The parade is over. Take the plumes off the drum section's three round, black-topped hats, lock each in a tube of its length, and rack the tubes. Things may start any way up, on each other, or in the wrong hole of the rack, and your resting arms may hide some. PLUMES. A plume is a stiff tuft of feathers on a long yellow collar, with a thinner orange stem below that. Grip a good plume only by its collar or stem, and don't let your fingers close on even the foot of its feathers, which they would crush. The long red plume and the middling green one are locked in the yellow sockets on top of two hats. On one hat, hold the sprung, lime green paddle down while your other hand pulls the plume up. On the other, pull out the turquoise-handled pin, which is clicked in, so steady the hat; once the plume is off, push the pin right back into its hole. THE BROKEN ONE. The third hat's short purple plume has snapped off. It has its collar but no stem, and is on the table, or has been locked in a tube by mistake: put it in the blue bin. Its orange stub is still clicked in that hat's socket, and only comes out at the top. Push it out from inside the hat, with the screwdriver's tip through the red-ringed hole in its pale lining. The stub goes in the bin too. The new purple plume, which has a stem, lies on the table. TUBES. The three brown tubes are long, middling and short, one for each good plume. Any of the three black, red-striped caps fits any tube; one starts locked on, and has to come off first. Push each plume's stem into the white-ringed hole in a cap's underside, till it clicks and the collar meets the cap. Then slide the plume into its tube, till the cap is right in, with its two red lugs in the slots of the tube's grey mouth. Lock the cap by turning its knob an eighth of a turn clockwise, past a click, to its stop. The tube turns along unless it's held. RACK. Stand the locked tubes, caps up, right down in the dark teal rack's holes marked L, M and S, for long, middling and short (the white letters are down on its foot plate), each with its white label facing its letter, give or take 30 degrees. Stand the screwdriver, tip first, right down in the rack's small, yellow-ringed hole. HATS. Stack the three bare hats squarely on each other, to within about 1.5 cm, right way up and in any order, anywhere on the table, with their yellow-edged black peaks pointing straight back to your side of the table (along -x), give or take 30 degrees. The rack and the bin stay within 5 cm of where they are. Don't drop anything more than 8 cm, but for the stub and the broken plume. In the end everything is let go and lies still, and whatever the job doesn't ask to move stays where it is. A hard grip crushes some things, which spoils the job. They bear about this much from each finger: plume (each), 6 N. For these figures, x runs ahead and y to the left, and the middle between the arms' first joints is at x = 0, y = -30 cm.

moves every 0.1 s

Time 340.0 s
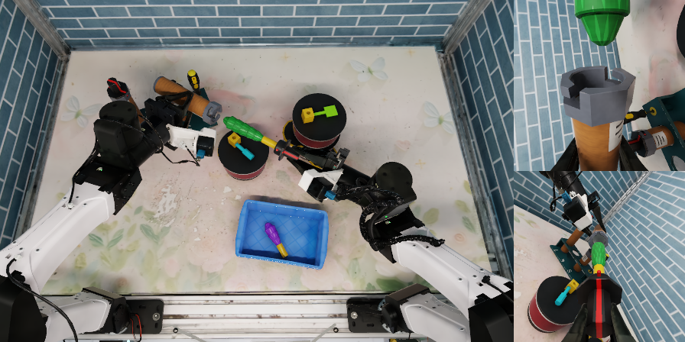C568 R514656324414501551537432564020 L464656354550530582486595473036

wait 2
L499502499
L499502499
L499502499
L499502499
hold
L500502499
L501502499
L501502499
L501502499
L501502499
L501502499
L501502499
L501502499
R497500500 L503502498
R494500500501500502490 L505502496
